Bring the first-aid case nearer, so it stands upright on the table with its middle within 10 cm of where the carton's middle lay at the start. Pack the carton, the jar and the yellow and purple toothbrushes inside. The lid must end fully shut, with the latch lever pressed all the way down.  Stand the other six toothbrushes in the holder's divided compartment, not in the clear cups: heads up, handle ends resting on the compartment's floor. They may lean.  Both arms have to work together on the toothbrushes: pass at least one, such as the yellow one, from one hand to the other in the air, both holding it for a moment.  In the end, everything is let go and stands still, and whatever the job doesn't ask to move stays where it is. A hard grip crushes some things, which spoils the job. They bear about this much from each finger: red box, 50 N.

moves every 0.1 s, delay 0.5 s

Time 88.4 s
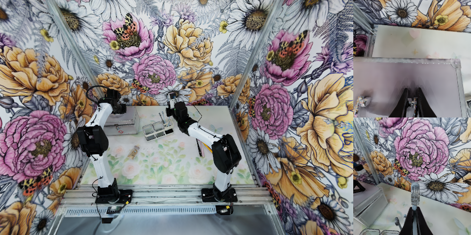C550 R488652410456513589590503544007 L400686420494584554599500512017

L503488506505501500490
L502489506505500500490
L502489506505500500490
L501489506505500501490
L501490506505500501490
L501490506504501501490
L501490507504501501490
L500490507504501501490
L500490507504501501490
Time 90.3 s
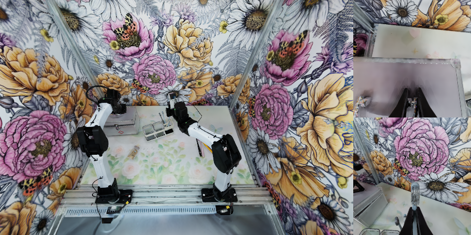C550 R488652410456514589590503544007 L400685420494584554599500512017

L498499501
hold
hold
hold
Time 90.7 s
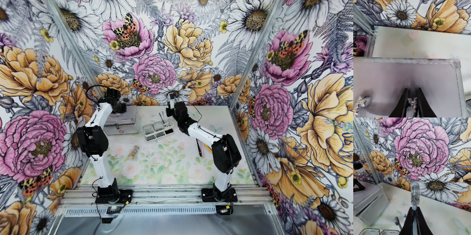C550 R488652410456514589590503544007 L400684421494583555599499512017

R500514499 L499501498497500500490
R500527498 L500501497494500500490
R499536497 L500502495492500500490
R498535498 L500509494489500500490
R496533499503500502494 L500523492485500499490
R497533500503500503494 L500535489481500499490
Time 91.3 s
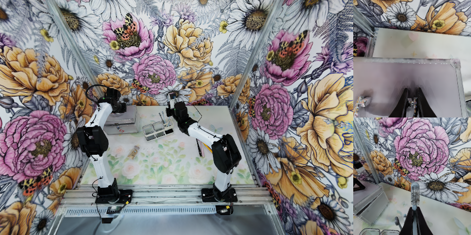C550 R488652410456514589590503544007 L400683421494582556599499512017

R497532500503501503494 L500540485478500499490
R497531500504501503494 L500541482476500499490
R497528500504501503494 L500541481476500499490
R497523499504501503494 L500540480477499498490
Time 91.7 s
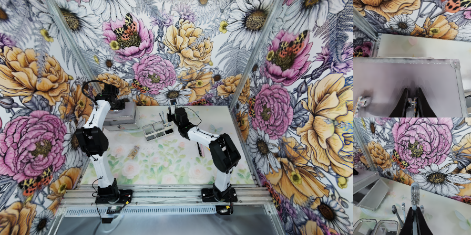C550 R490665408456517588590502544007 L401674422494581559599498512017

R496518499504500503494 L501539479478499498490
R496507500504500503494 L501538479480499499490
R495505500504500503494 L500538481482499499490
R495506499503500503494 L500538482483499499490
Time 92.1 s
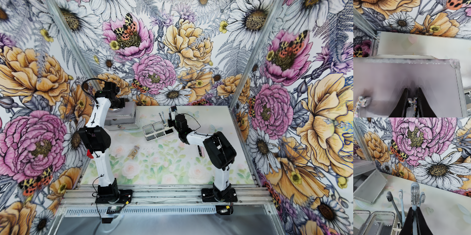C550 R490677408456518588590502544007 L401674423495584554599499511017

R496510499503500502494 L499538484484499499490
R496513498 L500538484484499499490
R496512498 L500537485485499499490
R496509498 L500535485485499499490
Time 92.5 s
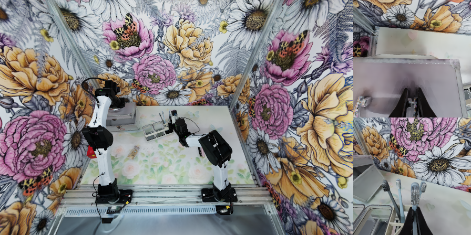C550 R490685407457517588590502544007 L401674422496587548599499511017

R496508499 L500531484486499498490
R496508499 L501526484487499498490
R496507499 L501519483489499498490
R496505499 L501511485492499499490
